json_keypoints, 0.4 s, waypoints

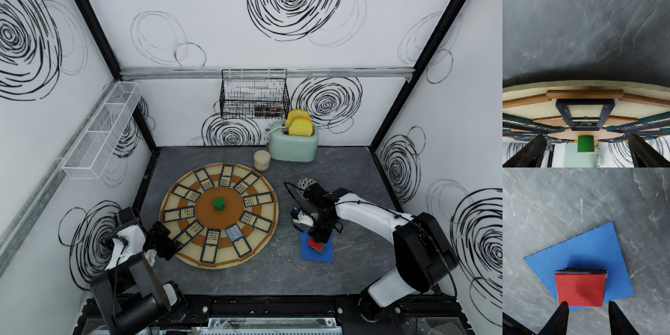R 230 -179 65, 0 -1 -100, 86 -52 0, 40. L 214 351 67, 36 -32 -87, 67 75 0, 76. Camera -123 66 885, 64 0 -77, 0 -100 0
{"right": {"points": [230.5, -178.2, 185.1, 204.4, -163.2, 65.1, 256.0, -194.4, 65.1]}, "left": {"points": [170.2, 389.2, 172.3, 245.5, 386.2, 67.4, 181.9, 315.0, 67.3]}}

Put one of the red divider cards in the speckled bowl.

{"right": {"points": [221.2, -178.1, 170.8, 195.7, -162.4, 50.8, 246.6, -193.9, 50.7]}, "left": {"points": [170.2, 389.2, 172.3, 245.2, 385.9, 67.4, 182.3, 315.4, 67.3]}}
